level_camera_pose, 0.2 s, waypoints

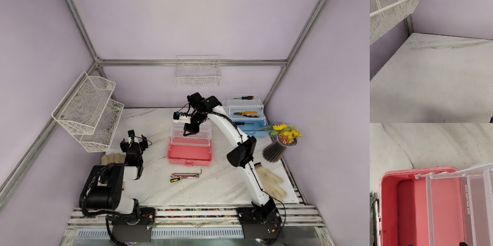R 7 683 488, -51 86 -6, 8 11 99, 37. L -296 748 483, -36 25 90, 93 11 34, 92. Camera 877, 0 78 63, 100 -1 0
R502671372449586494508511599037 L426687371464525590593511534092

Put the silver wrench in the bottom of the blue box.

R505664363457590497508506600038
